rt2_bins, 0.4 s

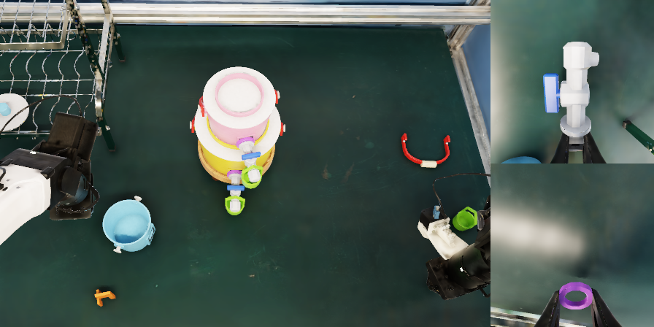R 151 -393 39, -1 2 -100, 28 -96 -2, 31. L 326 264 53, 29 15 -95, 95 4 30, 13. Camera -4 4 866, 43 -6 -90, -3 -100 5

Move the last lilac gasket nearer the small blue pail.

0 134 157 138 127 131 150 207 128 128 128 128 128 128 255
